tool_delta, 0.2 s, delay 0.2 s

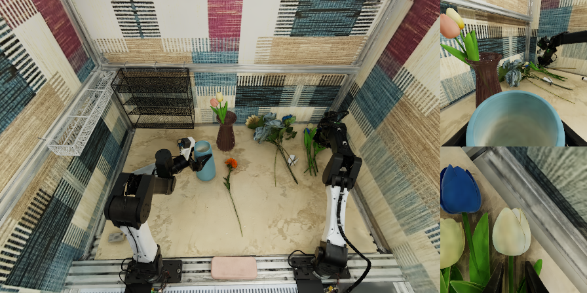R 560 868 715, 30 88 36, 77 -1 -63, 24. L -70 695 536, 81 0 58, 58 -1 -81, 77. Camera 884, 0 78 62, 100 0 0

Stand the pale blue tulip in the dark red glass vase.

R503497499503501499498 L500500500500500500458
